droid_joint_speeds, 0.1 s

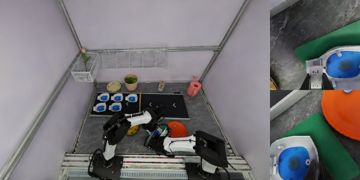R joints 74 106 52 -35 43 108, 190 -56 22, 66 -17 -73, -48 -84 -24, 8. L joints -50 109 74 -50 -2 -26, 234 33 39, 6 -3 -100, -41 -91 0, 18. Camera -100 89 894, 64 8 -76, 9 -100 -3

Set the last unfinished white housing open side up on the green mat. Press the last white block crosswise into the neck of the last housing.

[0.00, 0.00, 0.00, 0.00, 0.00, 0.00, 1.00, 0.00, 0.26, -0.13, -0.08, 0.01, 0.00, 1.00]
